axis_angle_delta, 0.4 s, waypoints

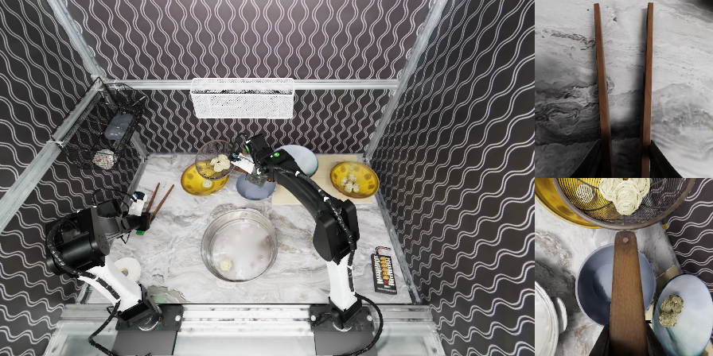R 443 -21 214, 53 26 -81, 81 -43 39, 27. L 371 433 18, 68 -10 -73, -16 -99 0, 40. Camera -124 -68 892, 63 0 -78, 0 -100 0

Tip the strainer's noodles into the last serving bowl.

right position: 3.9 3.8 1.0; rotation: -0.55 -0.66 0.52 17.7; gripper: 0.0
left position: 0.0 0.1 -0.3; rotation: -0.43 -0.90 -0.06 0.2; gripper: 6.8
